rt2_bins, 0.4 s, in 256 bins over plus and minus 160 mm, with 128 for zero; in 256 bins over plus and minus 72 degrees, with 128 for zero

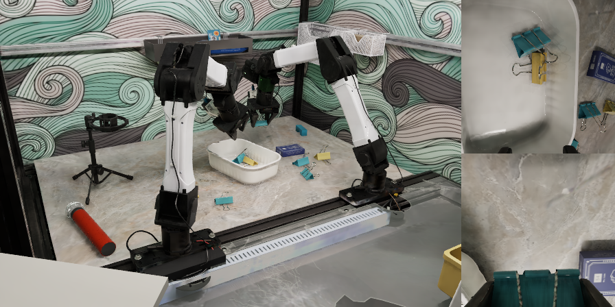R 451 -196 112, 26 -4 -97, -14 -99 0, 49. L 310 -23 153, 36 -46 -81, 18 -82 54, 35. Camera -756 567 603, 81 -43 -39, -47 -88 0

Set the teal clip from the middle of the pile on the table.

0 137 121 83 128 129 128 151 141 111 107 128 128 128 157
